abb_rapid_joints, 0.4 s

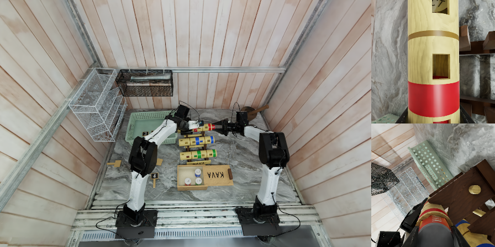R joints 3 122 81 -1 -63 82, 488 -133 128, 29 91 -30, -58 -8 -81, 34. L joints -27 124 106 -38 12 60, 475 18 127, 40 -43 -81, -91 -8 -41, 46. Camera -118 62 904, 63 -1 -77, -2 -100 0
T_ROB_R: MoveAbsJ [2.6,122.3,81.1,-1.3,-63.0,81.8], vmax, fine, tool0;
T_ROB_R: g_MoveTo 34.3;
T_ROB_L: MoveAbsJ [-27.1,124.0,106.3,-37.6,11.8,59.6], vmax, fine, tool0;
T_ROB_L: g_MoveTo 45.8;

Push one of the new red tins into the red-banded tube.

T_ROB_R: MoveAbsJ [2.4,122.0,80.6,-0.6,-62.8,82.3], vmax, fine, tool0;
T_ROB_R: g_MoveTo 57.5;
T_ROB_L: MoveAbsJ [-26.9,124.0,106.3,-37.3,12.3,59.4], vmax, fine, tool0;
T_ROB_L: g_MoveTo 62.2;
